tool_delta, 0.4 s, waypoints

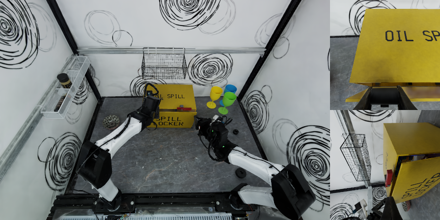R 179 659 493, -37 17 91, 6 98 -16, 0. L -72 669 560, 0 61 80, 100 0 0, 34. Camera 901, 1 77 64, 100 -1 0

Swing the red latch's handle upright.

R500500500500499500500 L515503515499505500489
